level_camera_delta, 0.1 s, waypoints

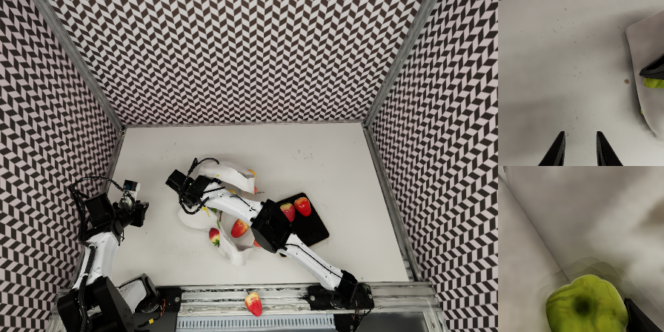R -229 938 443, -25 92 31, 62 40 -67, 76. L -388 864 396, 18 67 72, 97 0 -24, 29. Camera 978, -2 84 54, 100 2 0

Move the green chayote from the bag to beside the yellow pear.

R497502499499499502501 L500501500500500500499
